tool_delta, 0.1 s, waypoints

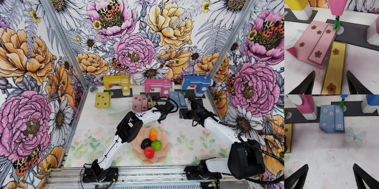R 319 780 493, -3 78 62, 100 3 0, 94. L 83 861 576, -28 64 71, 94 6 32, 67. Camera 912, 0 76 65, 100 0 0

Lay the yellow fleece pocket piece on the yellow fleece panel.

R500500500500501499500 L478502490480494509501
